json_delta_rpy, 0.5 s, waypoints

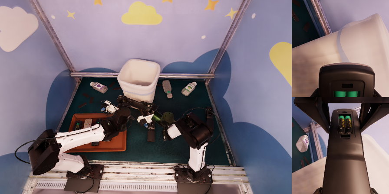R 339 -4 203, 55 82 19, 19 -34 92, 48. L 344 100 241, 98 7 -19, 20 -32 92, 49. Camera -123 -55 895, 61 3 -79, 4 -100 -1

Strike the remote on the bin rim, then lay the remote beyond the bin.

{"right": {"position": {"x": -0.5, "y": 0.0, "z": -0.9}, "rotation": {"roll": -0.1, "pitch": 0.0, "yaw": -0.5}, "grip": 0.04}, "left": {"position": {"x": -0.1, "y": 0.8, "z": -0.3}, "rotation": {"roll": 0.0, "pitch": -0.1, "yaw": 0.2}, "grip": 0.75}}
